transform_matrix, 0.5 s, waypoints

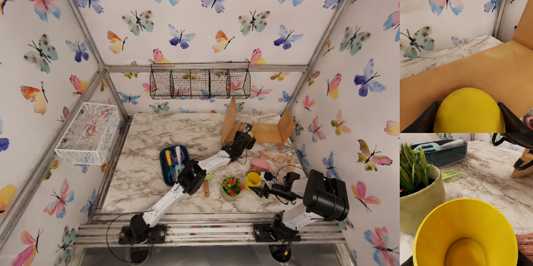R 224 -237 56, 47 83 -30, 87 -49 0, 71. L 495 -247 101, 81 -51 -31, -54 -84 -1, 72. Camera -110 51 902, 62 -1 -79, -1 -100 0
right matrix: 0.146 0.872 0.468 0.224 0.258 -0.490 0.833 -0.237 0.955 -0.001 -0.296 0.056; gripper: 0.071
left matrix: 0.254 -0.536 0.805 0.495 -0.170 -0.844 -0.508 -0.247 0.952 -0.007 -0.306 0.101; gripper: 0.072

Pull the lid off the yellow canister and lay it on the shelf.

right matrix: 0.143 0.872 0.469 0.224 0.259 -0.490 0.832 -0.238 0.955 0.002 -0.296 0.056; gripper: 0.088
left matrix: 0.249 -0.538 0.805 0.494 -0.171 -0.843 -0.510 -0.247 0.953 -0.010 -0.302 0.103; gripper: 0.086
